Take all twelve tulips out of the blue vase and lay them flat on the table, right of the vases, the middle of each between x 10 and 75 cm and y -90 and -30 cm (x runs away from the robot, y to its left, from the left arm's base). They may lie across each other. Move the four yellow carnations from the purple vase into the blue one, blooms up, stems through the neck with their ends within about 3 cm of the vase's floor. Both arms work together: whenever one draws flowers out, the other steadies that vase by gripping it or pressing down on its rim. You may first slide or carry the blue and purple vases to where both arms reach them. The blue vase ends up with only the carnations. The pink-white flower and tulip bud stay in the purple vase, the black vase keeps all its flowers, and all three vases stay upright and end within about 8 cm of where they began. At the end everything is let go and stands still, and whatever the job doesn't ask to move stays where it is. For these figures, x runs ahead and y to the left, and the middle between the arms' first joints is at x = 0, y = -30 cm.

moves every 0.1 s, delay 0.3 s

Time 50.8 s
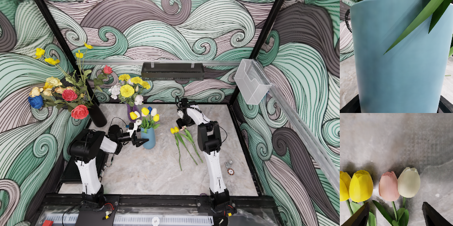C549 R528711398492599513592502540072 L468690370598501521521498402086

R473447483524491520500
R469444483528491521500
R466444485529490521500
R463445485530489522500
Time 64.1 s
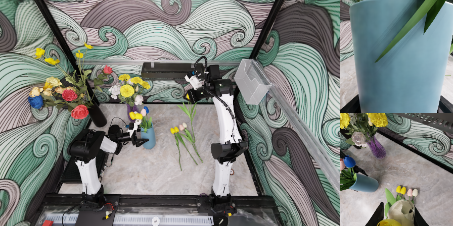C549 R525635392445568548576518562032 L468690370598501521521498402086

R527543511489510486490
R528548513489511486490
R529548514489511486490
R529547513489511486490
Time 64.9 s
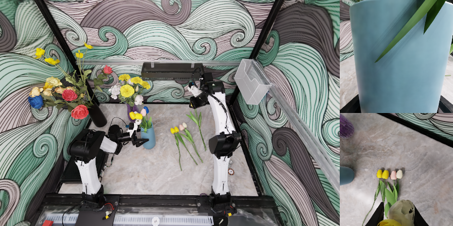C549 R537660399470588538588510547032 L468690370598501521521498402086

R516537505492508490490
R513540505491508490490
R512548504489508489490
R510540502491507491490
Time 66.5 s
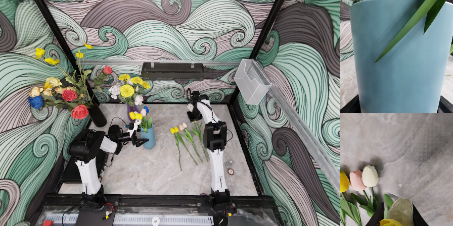C549 R543707405495599513596501530032 L468690370598501521521498402086

R504516502499500497490
R504509501500500497527
R504504501501500497527
R504504500500500497518
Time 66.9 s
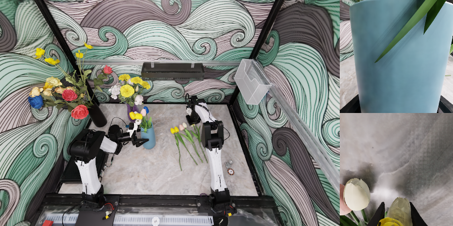C549 R543718406496599509596501530030 L468690370598501521521498402086

R505504498499500497500
R504504497499500497500
R503504497
R502490497502499501500
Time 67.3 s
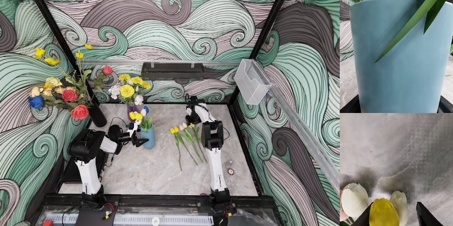C549 R543719407496599511596501529056 L468690370598501521521498402086

R501474497505497504500
R498449498511495508500
R495421502519493512500
R496425507519494512500
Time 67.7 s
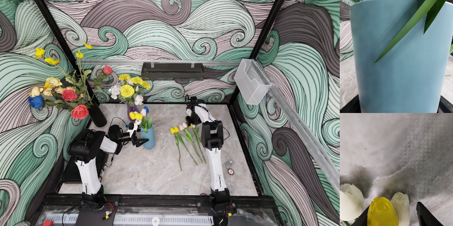C549 R544721406498600509595499530056 L468690370598501521521498402086

R489430502521493514500
R482444492520492515500
R472455478519490517500
R466450479524489518500
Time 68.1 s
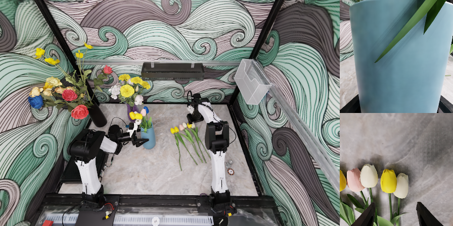C549 R543706404490598520594502535056 L468690370598501521521498402086

R462446484527489519505
R459447487528489519505
R465454494524491516500
R467457492523491516500
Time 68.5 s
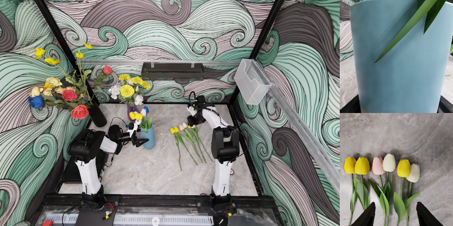C549 R539698394477593530591509541057 L468690370598501521521498402086

R467457489523491516500
R471460488520493515500
R468455487522492516505
R467452486523492517505
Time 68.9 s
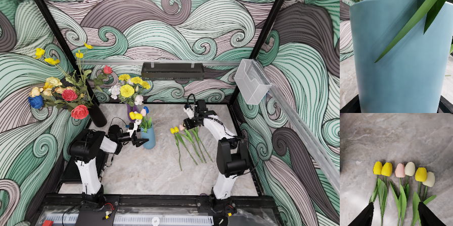C549 R530690388463582544585511551061 L468690370598501521521498402086

R471458486520493516500
R470455485521492516500
R469452484522492517500
R472456484520493515500
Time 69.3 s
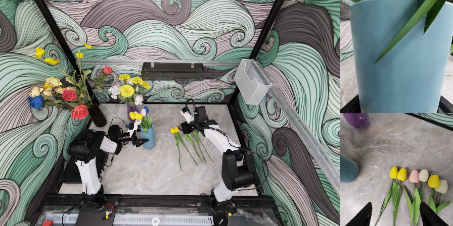C549 R522685380452571552580512558065 L468690370598501521521498402086

R471453482521492516500
R470451481522492517500
R474456482520493516500
R473454480520492517506
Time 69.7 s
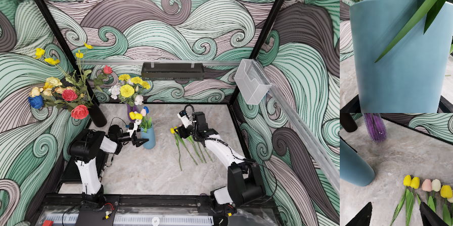C549 R515679374442558557575512565065 L468690370598501521521498402086

R472451480522492517506
R475454481520493516500
R476453480520493516500
R479453482519494516500
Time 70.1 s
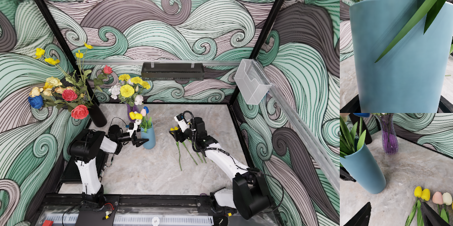C549 R507673367432543560570510571069 L468690370598501521521498402086

R481456482519495515500
R486459486516496513500
R490461488515497512500
R492463490514498511500
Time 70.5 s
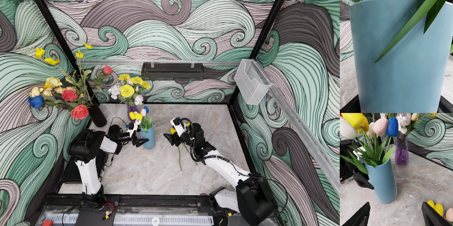C549 R499667360424528559563507578071 L468690370598501521521498402086

R493467490512498510500
R494469491511498509500
R496471492510499509500
R497472492510499508500
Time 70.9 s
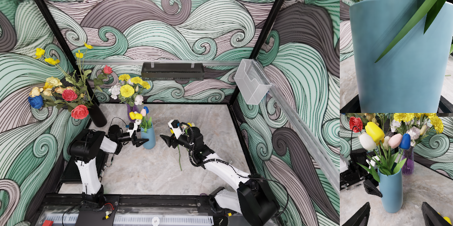C549 R495663357420517558559504581071 L468690370598501521521498402086

R497473491509499508500
R497472491509499508500
R498474492508499508500
R500476494507499507500
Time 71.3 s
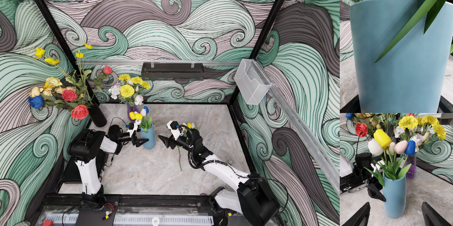C549 R493661355419512557558503582071 L468690370598501521521498402086

R502478496506500506500
R502478496506500506500
R502479496506500506500
R502479496506499506500
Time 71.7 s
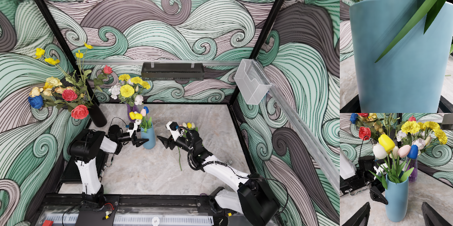C549 R492660354418509557557502582071 L468690370598501521521498402086

R501482497505499505500
R501488498503499503500
R500495499
hold
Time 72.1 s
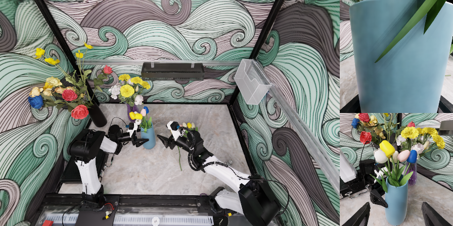C549 R492656354418505557557501582071 L468690370598501521521498402086

hold
hold
hold
R498500508497498501500
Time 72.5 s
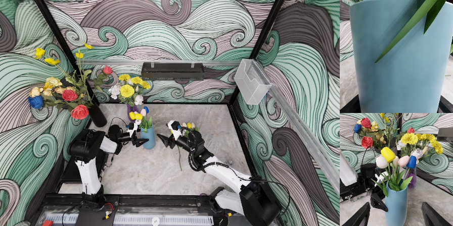C549 R492654353418502557557500582071 L468690370598501521521498402086

R496499517494495503500
R493497531490492505500
R490494540488489507500
R490492529491490507500
R488492526490488507500
R486492527489487508500
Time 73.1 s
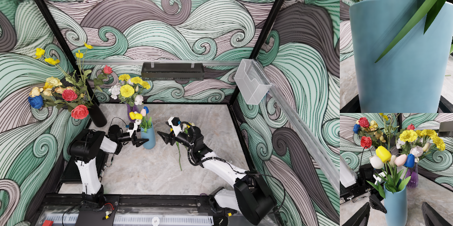C549 R491655360416504554554508584071 L468690370598501521521498402086

R487493526491489507500
R482497523493493504500
R474499516495495503500
R468498517498497502500
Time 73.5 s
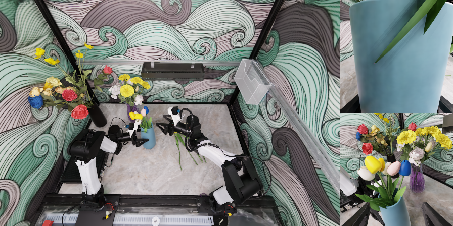C549 R488653370411502545545521587071 L468690370598501521521498402086

R465501516
R466503517
R467502520
R468503522
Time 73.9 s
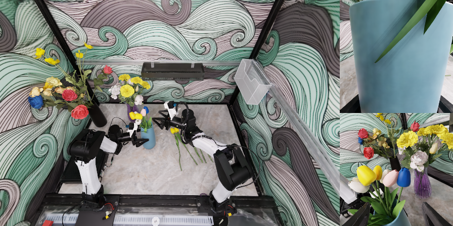C549 R481652376408501540539526589071 L468690370598501521521498402086

R468505522498503499500
R471508520497503498500
R473510519497503498500
R483511515497503497500
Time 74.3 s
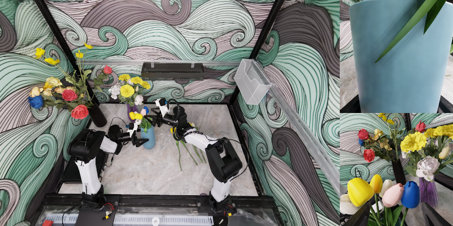C549 R470651380407499538536525590071 L468690370598501521521498402086

R490512511497503497500
R496512508497502497495
R497510507498502498495
R496509507498502498490
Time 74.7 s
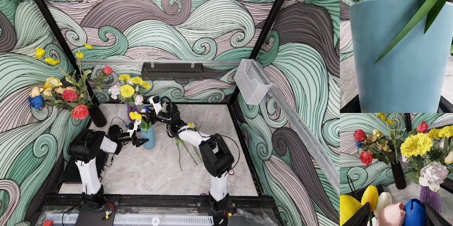C549 R463650383408499538537525590071 L468690370598501521521498402086

R496509507498502498490
R497509505498501498490
R498507503498501498490
R499507502498501499490
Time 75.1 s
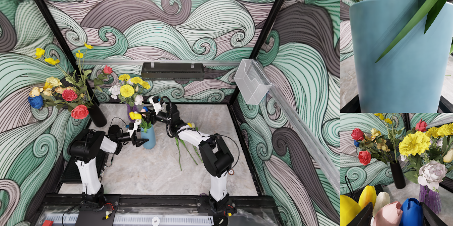C549 R463651384408500539538526589061 L468690370598501521521498402086

R499506502499501499490
R499506502499501499495
R500506502499501499495
R500496503499501499495
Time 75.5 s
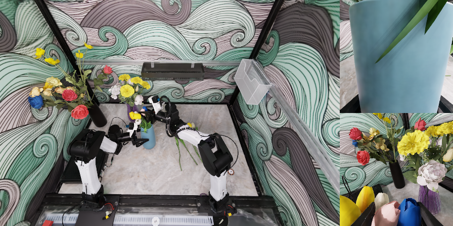C549 R462651385408501540538526589056 L468691371598501521521497402086

R500486504499500499505
R500468503
R502451501502500500500
R503435498505500502500
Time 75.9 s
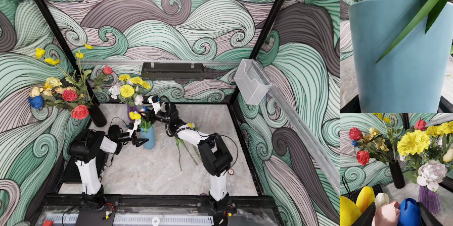C549 R462651385408501540539526588056 L468691371598501522522497402086

R505427494506499502505
R507423491507499502500
R508419488508499503500
R509428487508499503500
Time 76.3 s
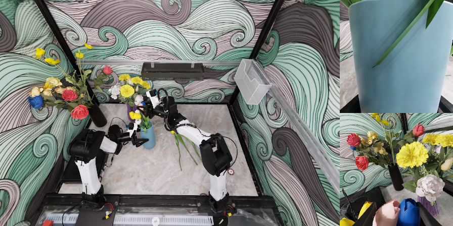C549 R460642388409504541540526588053 L468691371598501521521498402086

R509440487507499502500
R508459488505499501505
R507473489504498501500
R507482490503498501500
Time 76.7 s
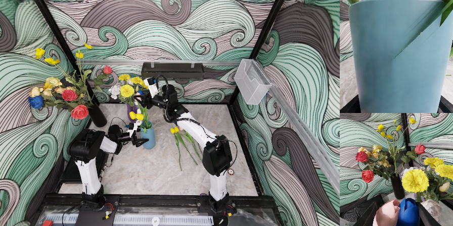C549 R460623388409501541540523589052 L468691371598501521521498402086

R506483491504498502500
R506481491504498502500
R506481491504498502500
R506481491504498502500
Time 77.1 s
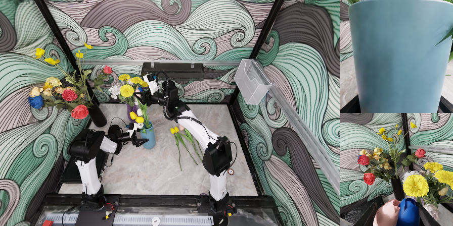C549 R461620387409501542541522589052 L468691371598501521521498402086

R505482490504498502500
R504482491504498502500
R504485493503499503500
R503490496
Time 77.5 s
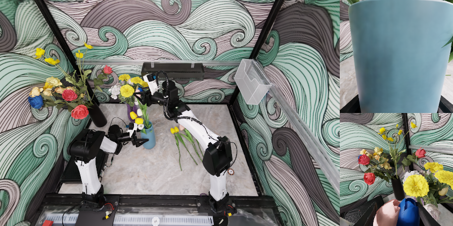C549 R461619387409502541540522589052 L468691371598501521521498402086

R501496500
R500501502
R499503503
R499503503
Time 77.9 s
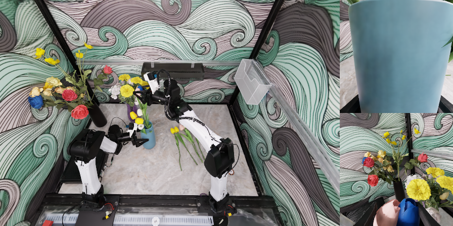C549 R462615384408499540539519590052 L468691370598501521521498402086

R500504503
R500505503
R499506503
R499506503
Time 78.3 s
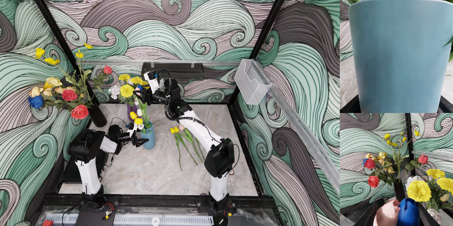C549 R462614384408497539538519590052 L468691370598501521521498402086

R499507503
R499507503
R499506502
R499505502
R499504502
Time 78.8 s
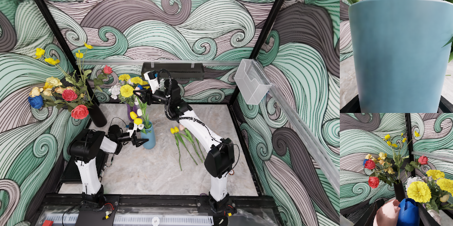C549 R462613384408497540538519590052 L468691370598501521521498402086

R499504502
R504491499501500501490
R508479497503501503490
R515458495505501505490
R520437491508502508490
R522425490508501508490
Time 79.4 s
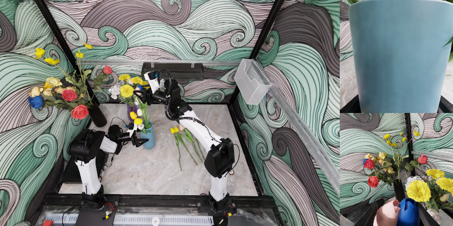C549 R462614385408497540538519590051 L468691370598501521521498402086

R519428490507501506490
R525444497502502501490
R531465508497503495490
R535500518490505490490
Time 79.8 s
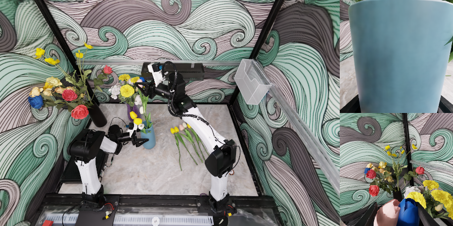C549 R467598384410488541539517591050 L468690371598501522522497402086

R535526521486506486490
R532541519483506484490
R527544509484505484490
R523543501485504485490
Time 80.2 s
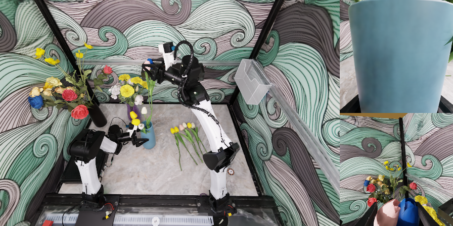C549 R479580386412485546544513589050 L468690371598501522522497402086

R516540495487503486490
R514538489488503486490
R515534485489504487490
R515528484491504488490
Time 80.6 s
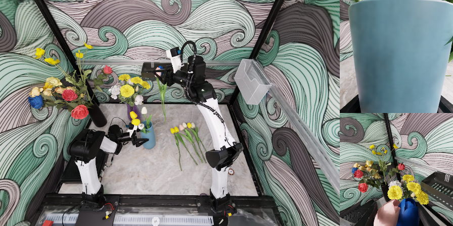C549 R488594393415506553553521582050 L468690371598501522522497402086

R517529486491505487490
R517533488491505487490
R516533489491505487490
R516536489490505487490
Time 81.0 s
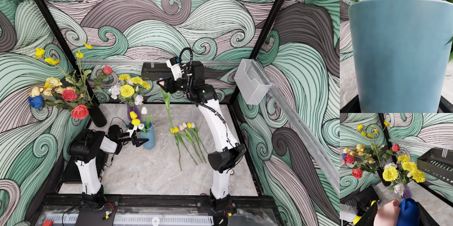C549 R492607391419524553558525577050 L468690371598501522522498402086

R517534489491506487490
R517534488491505487490
R517534487491505487490
R517534488492505487490
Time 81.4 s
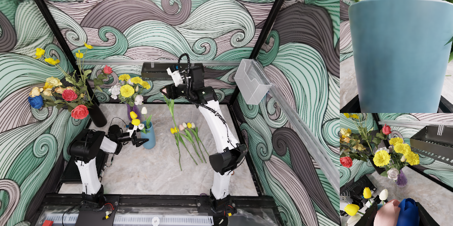C549 R495620390426540554565526571050 L468690371598501522522498402086

R518536487492506487490
R518536487492506487490
R517535488492505488490
R516534489492505488490
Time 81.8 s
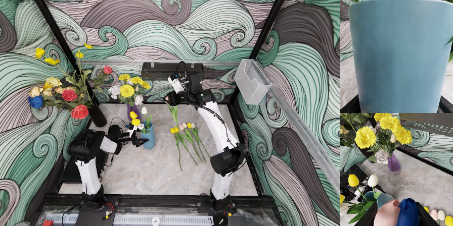C549 R500634389435555552573526564050 L468690371598501521521498402086

R512521489495503491490
R512522489495503490490
R513525489495503490490
R515533488493504488490
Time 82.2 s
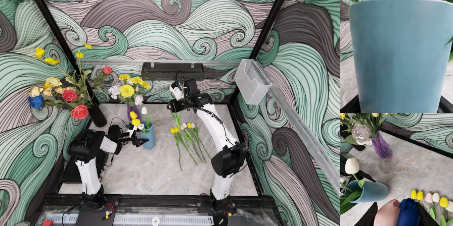C549 R505648388446568549580523556050 L468690371598501521521498402086

R511523489495503491490
R510521490495503491490
R510525490494503490490
R512535489491504489490
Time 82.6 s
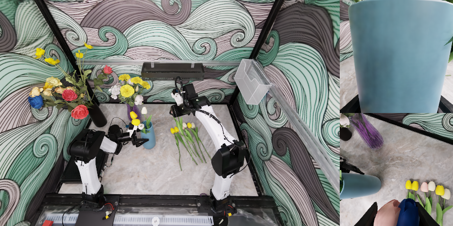C549 R509660387455577545584519550050 L468690371598501521521498402086

R509528490492502491490
R509532491492503491490
R508538492491503490490
R510549492488504488490
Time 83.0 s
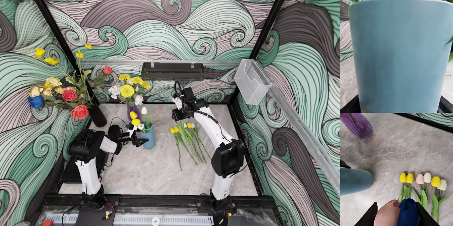C549 R512667385464583543588514546050 L468690371598501521521498402086

R506537494491503491490
R505537495492503491490
R504538494492504492490
R503544495492504491490
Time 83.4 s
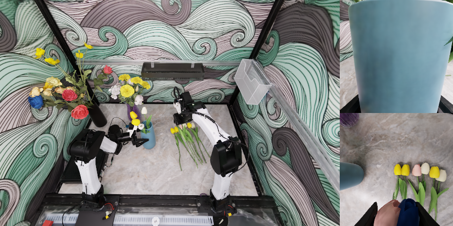C549 R516678384473589537590510542050 L468690371598501521521498402086

R502536496493503493490
R502537496494503493490
R501537497494503493490
R501543497494503492490
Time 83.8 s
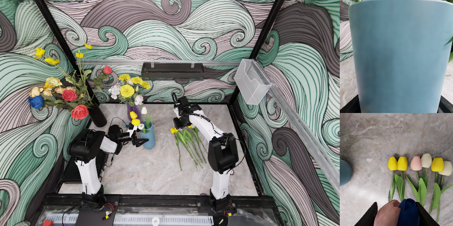C549 R517690383481593531592506538050 L468690371598501521521498402086

R500550496494502493490
R500551496495502494490
R500536497497501496490
R498529500
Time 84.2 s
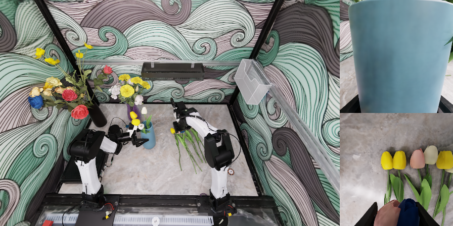C549 R518701383488596527594503534050 L468690371598501521521498402086

R497527501
R497522499
R498516497
R498509496498499499524
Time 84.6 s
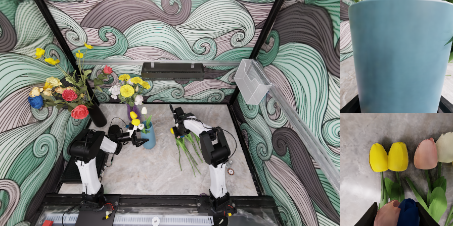C549 R519713382491597524594501533050 L468690371598501521521498402086

R498506496498499499524
R499506495498499499515
R499507493497499498500
R500507493497499498500
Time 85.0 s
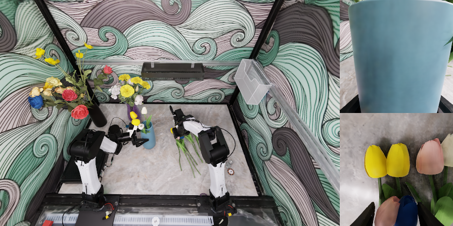C549 R518716383491596525595501533065 L468690371598501521521498402086

R500505494497499498500
R501489494501498501500
R502474495504497503500
R501451495509495507500
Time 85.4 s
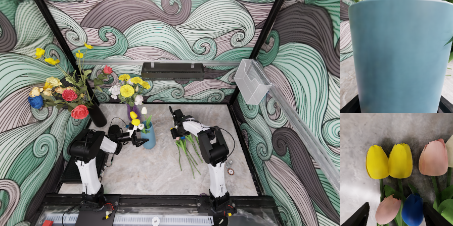C549 R518717383491596525594501533073 L468690371598501521521498402086

R498426499516493511500
R492418496521491515500
R490424493522490517500
R486441489521489517500
